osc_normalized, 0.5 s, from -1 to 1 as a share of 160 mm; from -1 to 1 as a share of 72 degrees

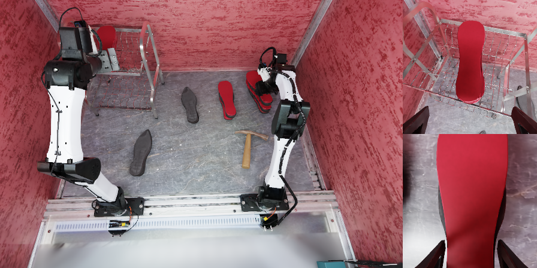R 536 -370 86, 36 9 -93, 26 -97 1, 63. L 426 301 418, 80 14 -58, 17 -99 0, 95. Camera -148 -24 955, 46 -2 -89, -4 -100 1

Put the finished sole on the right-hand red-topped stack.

[-0.023, 0.000, -0.047, 0.003, 0.009, 0.000, 0.42, 0.000, 0.000, 0.000, 0.000, 0.000, 0.000, -1.00]
